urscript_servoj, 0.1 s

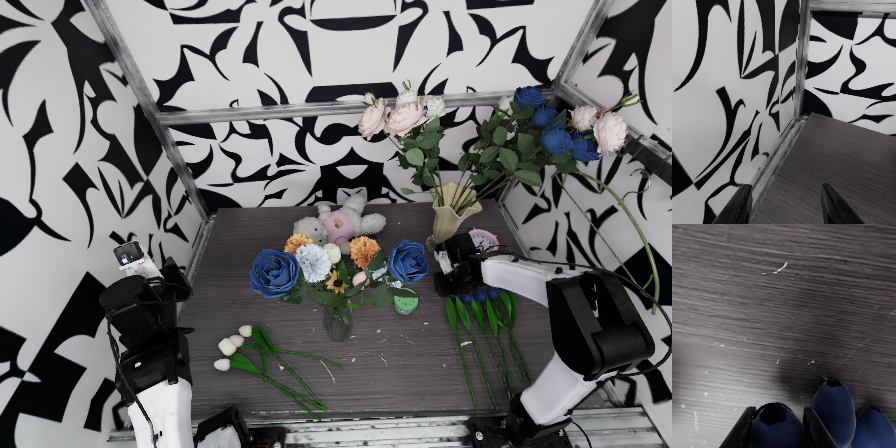R joints 11 100 57 -29 0 2, 353 -238 39, 30 5 -95, 15 -99 0, 26. L joints 27 43 45 -13 0 0, 278 436 326, 88 41 -23, 43 -90 0, 41. Camera -75 68 824, 67 0 -74, -4 -100 -3
servoj([0.1890, 1.7390, 0.9896, -0.5050, -0.0028, 0.0339]) # right
rq_move(184) # right
servoj([0.4630, 0.7468, 0.7809, -0.2245, 0.0002, 0.0030]) # left
rq_move(144) # left

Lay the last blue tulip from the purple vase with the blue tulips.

servoj([0.1885, 1.7717, 0.9936, -0.4936, 0.0022, 0.0311]) # right
rq_move(141) # right
rq_move(145) # left
